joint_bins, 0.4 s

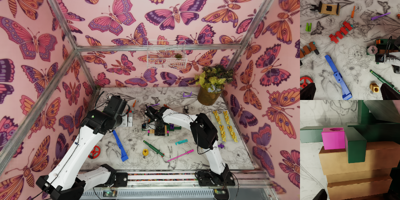R joints 49 125 96 -57 7 -41, 297 5 33, 12 -3 -99, 99 -1 12, 70. L joints -29 66 82 -76 -16 -25, 239 224 286, 56 0 -83, 0 -100 0, 96. Camera -120 61 885, 63 1 -78, -1 -100 -2

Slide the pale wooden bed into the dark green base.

132 121 118 142 142 130 184 128 128 128 128 128 128 255
